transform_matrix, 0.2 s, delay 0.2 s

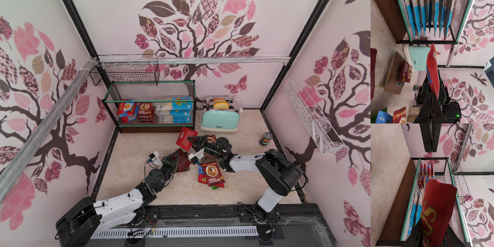R 328 32 194, 48 87 -3, 2 2 100, 28. L 249 105 193, 89 -46 -2, 2 -1 100, 0. Camera -123 61 883, 64 0 -77, -2 -100 -1
right matrix: -0.875 0.019 0.484 0.328 0.485 0.019 0.874 0.032 0.007 1.000 -0.026 0.194; gripper: 0.028
left matrix: 0.464 0.019 0.886 0.249 0.886 -0.007 -0.464 0.105 -0.003 1.000 -0.021 0.193; gripper: 0.000

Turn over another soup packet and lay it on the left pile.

right matrix: -0.869 0.002 0.496 0.330 0.496 0.001 0.869 0.032 0.001 1.000 -0.001 0.202; gripper: 0.025
left matrix: 0.451 0.008 0.893 0.254 0.893 0.005 -0.451 0.104 -0.008 1.000 -0.005 0.201
